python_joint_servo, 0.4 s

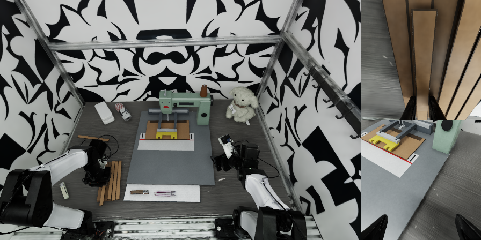R joints -8 61 22 -2 -29 -22, 295 -261 105, 71 39 -59, 48 -88 0, 89. L joints -5 83 42 -53 -1 -13, 188 287 33, -10 1 -99, 12 -99 -3, 15. Camera -132 -77 875, 64 0 -77, -2 -100 -2
right.servo_j([-0.146, 1.072, 0.378, -0.040, -0.514, -0.390])
right.gripper.move(0.089)
left.servo_j([-0.081, 1.453, 0.740, -0.925, -0.016, -0.228])
left.gripper.move(0.015)

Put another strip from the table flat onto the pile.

right.gripper.move(0.090)
left.servo_j([-0.082, 1.447, 0.759, -0.863, -0.010, -0.217])
left.gripper.move(0.011)
